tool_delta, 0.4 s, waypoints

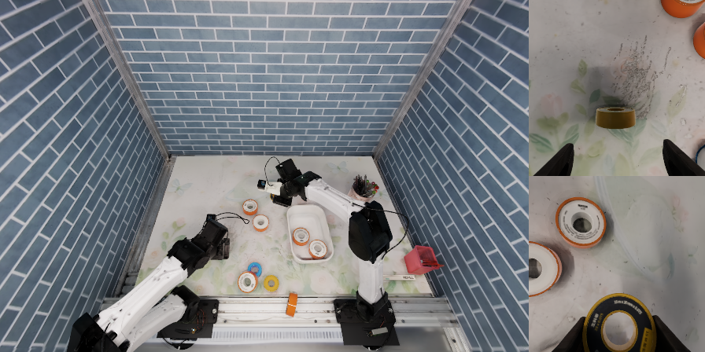R 60 788 529, -34 87 36, 21 -31 93, 54. L -181 804 314, 0 87 49, 100 1 -2, 81. Camera 901, 1 78 63, 100 -1 0

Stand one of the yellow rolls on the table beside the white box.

R460526451488508524459 L500500500500500500501
